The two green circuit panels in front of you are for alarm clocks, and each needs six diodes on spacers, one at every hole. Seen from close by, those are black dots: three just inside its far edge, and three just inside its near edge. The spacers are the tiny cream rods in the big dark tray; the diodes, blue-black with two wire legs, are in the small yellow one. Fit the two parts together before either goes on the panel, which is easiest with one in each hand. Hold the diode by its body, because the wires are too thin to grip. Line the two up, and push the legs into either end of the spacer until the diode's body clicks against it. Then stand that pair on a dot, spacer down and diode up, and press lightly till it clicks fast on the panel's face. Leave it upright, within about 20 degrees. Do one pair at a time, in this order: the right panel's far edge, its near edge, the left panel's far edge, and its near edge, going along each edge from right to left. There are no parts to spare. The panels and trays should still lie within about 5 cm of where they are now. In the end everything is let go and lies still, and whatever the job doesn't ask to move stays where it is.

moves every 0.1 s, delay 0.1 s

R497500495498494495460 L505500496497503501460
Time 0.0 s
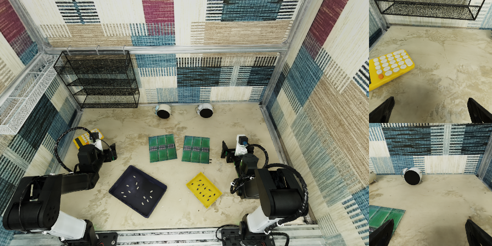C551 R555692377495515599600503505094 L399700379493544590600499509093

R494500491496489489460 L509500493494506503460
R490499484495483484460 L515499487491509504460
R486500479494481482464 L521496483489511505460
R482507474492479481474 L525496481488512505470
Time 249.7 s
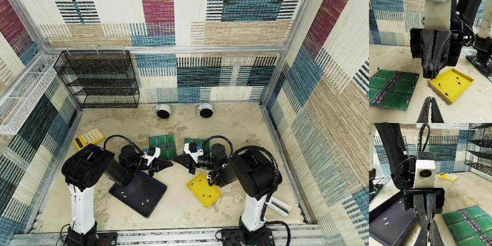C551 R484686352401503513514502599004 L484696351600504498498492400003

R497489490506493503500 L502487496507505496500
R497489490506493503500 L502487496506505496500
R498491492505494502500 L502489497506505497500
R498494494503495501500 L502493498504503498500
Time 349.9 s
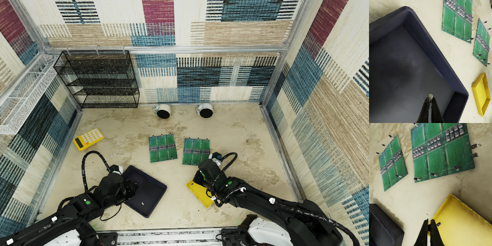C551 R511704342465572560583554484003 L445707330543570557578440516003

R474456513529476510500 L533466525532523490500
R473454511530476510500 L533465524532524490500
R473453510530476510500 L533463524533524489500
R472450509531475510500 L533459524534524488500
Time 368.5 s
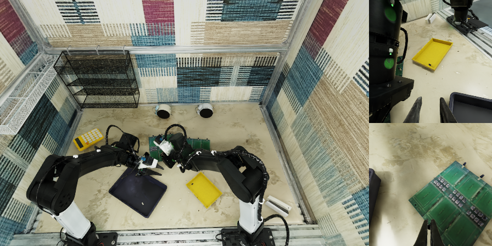C551 R469707369437564543556500583004 L472696340588543481471517406020

R499514504 L492493489505504507500
R499511504 L494493492503503504500
R499509503 L496492494502502502500
R499508503 L498491494
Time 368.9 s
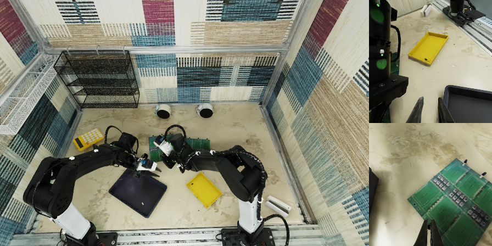C551 R469708369437565543556500583004 L471696339585549481468519407019

R499508503 L499490495
R499508503 L499489495
R499508502 L499491497
R499505501 L500494498
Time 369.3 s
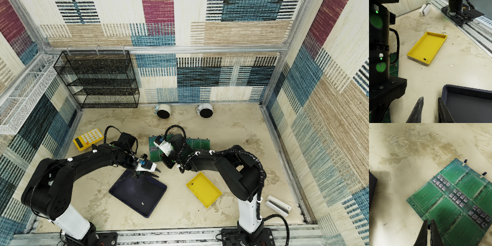C551 R469710369438565543557500582004 L470695338585550481468519407019

L500497499
hold
hold
hold
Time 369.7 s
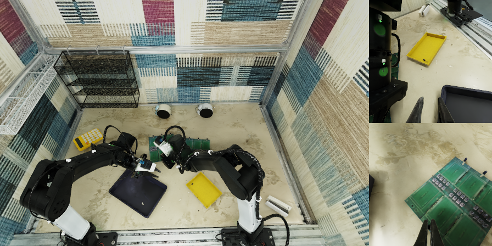C551 R469710370438565544558500582004 L470694338585550481468519407019

hold
R502506499498499498500
R502510498497499497500
R503513498497500497500
R503513499497500497500
R502511499498500497500
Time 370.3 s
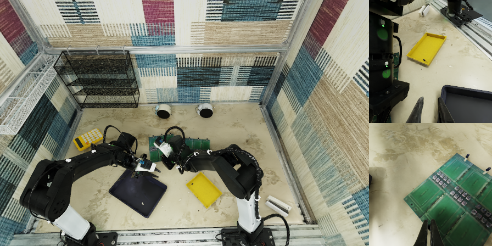C551 R469713369439567543558500582004 L470694338585550481468519407019

R502510499498500498500
R502510500
R502510499498500498500
R502508499
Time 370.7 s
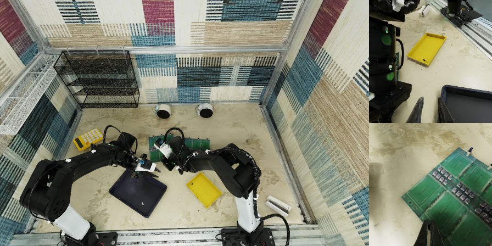C551 R469716369440568542558501582004 L470694338585550481468519407019

R502506499
R502503500
R502503499
R502503499
R502503499
R502503499
R502503499
R501503499
R501503499
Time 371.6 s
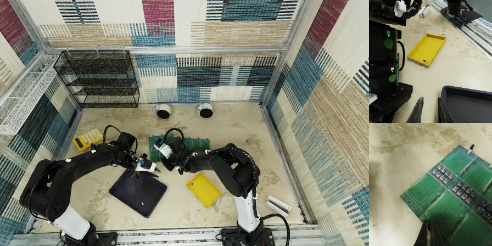C551 R469716369440569542558501582004 L470694338585549481468519407019

R501503499
R501503499
R501503498
R501502498
R501502498
R501503499
R501503499
R501502498
R501502498
R501502498
R501502499
R501502498
R501502499
R501502499
R501502499
R501502498
R500500499500500500515 L498501498503502504500
R500499500500500500515 L496501495505504508500
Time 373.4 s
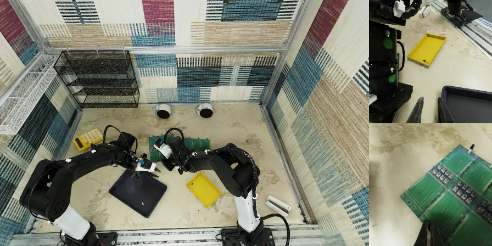C551 R469717369441569541558501582008 L470694338585549481467520408019

R499494502501500501510 L492502491507505512500
R496483506504500504500 L488505487508505516500
R495472507506500506500 L484509484508505518500
R493461507508500507500 L482511484508505519500
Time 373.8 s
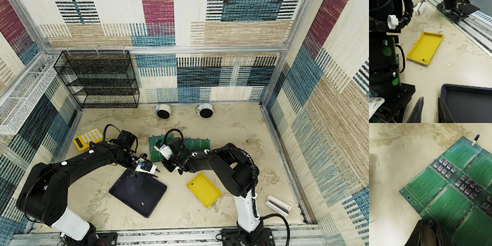C551 R470719368442571540558502582018 L469692335580557481461525412019

R493453508509500509500 L482512484508505519500
R492444509511500510500 L481512485508505519500
R497447505510495504495 L481514485508506519500
R503455499508489498495 L480515486507505520500
